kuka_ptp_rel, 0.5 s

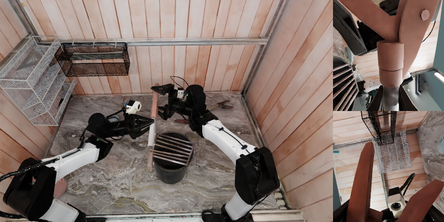R joints 23 93 72 16 -40 99, 407 -14 328, 45 89 -7, -23 4 -97, 93. L joints -26 89 49 56 59 -97, 291 -3 316, 6 -99 14, -13 13 98, 21. Camera -120 -57 884, 64 -1 -77, -2 -100 -1

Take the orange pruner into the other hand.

R: PTP_REL {A1 7.15, A2 -14.64, A3 -21.50, A4 12.51, A5 7.26, A6 -8.25}
L: PTP_REL {A1 0.11, A2 0.05, A3 0.11, A4 -0.32, A5 0.04, A6 -0.05}
L: GRIP(0.0)
